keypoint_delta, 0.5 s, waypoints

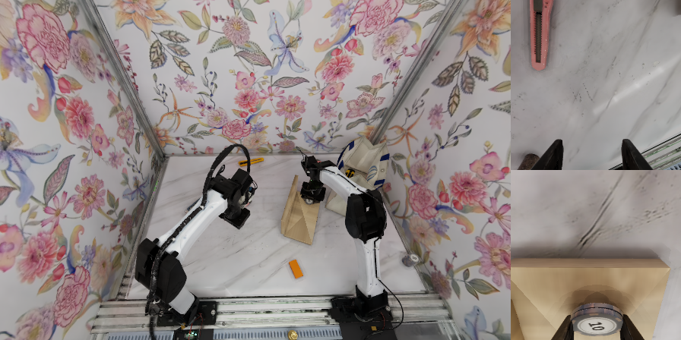R 261 864 528, 3 100 6, 94 -1 -34, 39. L -65 730 356, 7 99 9, 83 -1 -56, 49. Camera 899, 1 77 63, 100 -1 0

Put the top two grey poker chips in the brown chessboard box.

R499509500511499496490500503 L500500500496500502504500497
